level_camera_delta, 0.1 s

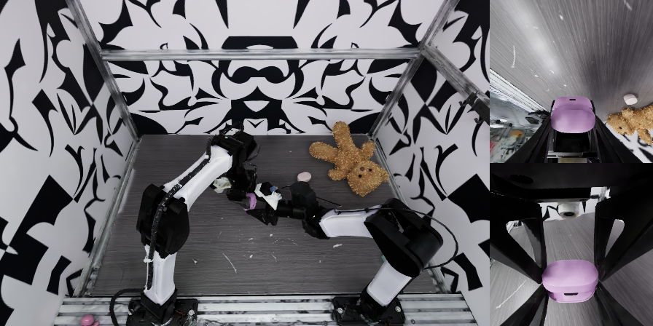R 33 751 414, -90 32 29, 32 2 95, 58. L 19 720 419, 31 94 -11, 31 2 95, 59. Camera 879, 1 78 62, 100 -1 0

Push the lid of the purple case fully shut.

R499497501502499501494 L501502500501500499498
